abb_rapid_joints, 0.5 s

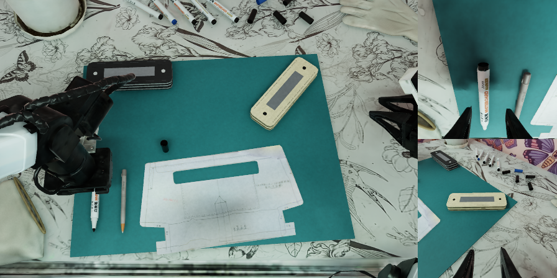R joints -37 91 44 -25 -61 -71, 314 -350 108, 63 62 -47, 70 -71 1, 30. L joints -31 94 55 -50 1 -30, 229 164 43, -2 -3 -100, 0 -100 3, 38. Camera 23 -24 712, 39 -3 -92, -7 -100 0
T_ROB_R: MoveAbsJ [-36.7,91.1,43.6,-25.5,-61.0,-71.4], vmax, fine, tool0;
T_ROB_R: g_MoveTo 29.6;
T_ROB_L: MoveAbsJ [-31.1,94.2,54.8,-50.1,0.9,-30.4], vmax, fine, tool0;
T_ROB_L: g_MoveTo 38.3;

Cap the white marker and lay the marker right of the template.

T_ROB_R: g_MoveTo 29.9;
T_ROB_L: MoveAbsJ [-30.7,94.5,54.8,-51.3,2.5,-29.3], vmax, fine, tool0;
T_ROB_L: g_MoveTo 37.5;
